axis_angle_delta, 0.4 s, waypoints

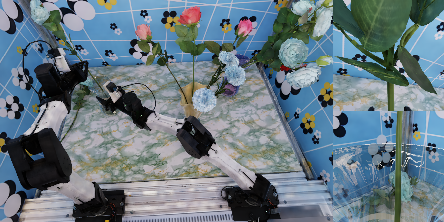R 454 300 153, 59 80 5, 80 -59 0, 72. L 509 356 281, 94 -28 -16, -19 -88 43, 27. Camera -88 29 827, 53 -1 -85, -5 -100 -2

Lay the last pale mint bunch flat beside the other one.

right position: -0.1 0.0 0.1; rotation: 0.67 -0.25 0.70 0.2; gripper: 5.9
left position: 0.5 0.2 0.6; rotation: -0.13 -0.55 0.82 1.5; gripper: 2.8
